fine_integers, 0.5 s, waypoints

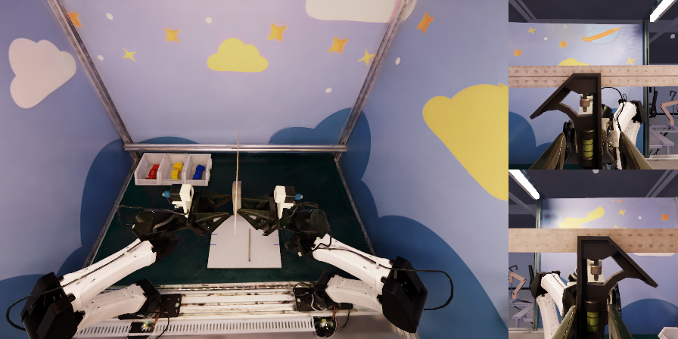R 141 -21 418, 2 87 48, 100 -2 -2, 27. L 138 21 427, -3 -89 45, -100 4 1, 51. Camera -156 -26 891, 67 -5 -74, -4 -100 3
14057,-2103,41812,-8463,-8124,-14127,2711,13794,2110,42661,8407,-8662,13557,5094

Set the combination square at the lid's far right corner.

14061,-2102,41806,-8466,-8123,-14127,0,14274,1235,43143,8446,-8523,13806,5188
